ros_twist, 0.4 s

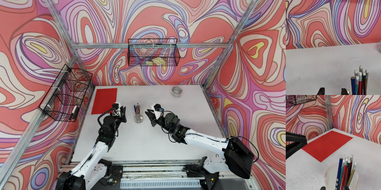R 302 38 243, 67 73 -14, 72 -69 -9, 18. L 343 201 227, 95 -29 -14, -27 -96 10, 16. Camera -84 69 904, 62 0 -78, -1 -100 -1

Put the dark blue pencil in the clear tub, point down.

right_twist: {linear: {x: -0.001, y: -0.002, z: 0.001}, angular: {x: 0.00, y: 0.00, z: 0.00}}
right_gripper: {position: 0.018}
left_twist: {linear: {x: 0.000, y: 0.000, z: 0.000}, angular: {x: 0.00, y: 0.00, z: 0.00}}
left_gripper: {position: 0.015}
